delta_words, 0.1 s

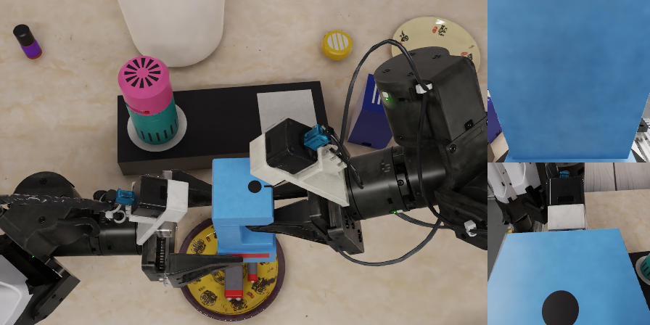R 24 471 166, -88 47 -5, -2 7 100, 27. L -6 541 168, 100 -1 2, 2 0 -100, 64. Camera 745, 2 91 42, 100 -2 0

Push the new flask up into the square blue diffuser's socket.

R left 1 up 9 away 3 tipaway 2 tipleft 1 close 27 L down 6 tipnear 1 tipleft 1 close 41
